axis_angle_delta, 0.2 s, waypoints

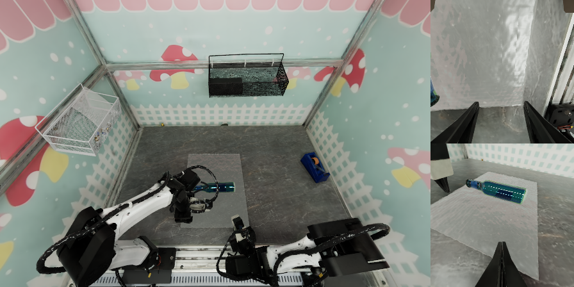R 120 -39 38, 86 29 -42, 35 -93 8, 0. L 164 159 48, -4 -14 -99, -100 1 4, 71. Camera -58 45 796, 63 0 -77, -1 -100 0

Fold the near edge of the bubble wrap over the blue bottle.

right position: 0.7 -0.2 1.1; rotation: 0.67 -0.42 -0.62 8.0
left position: 0.6 0.0 0.2; rotation: -0.06 -0.74 0.67 1.6; gripper: 7.1
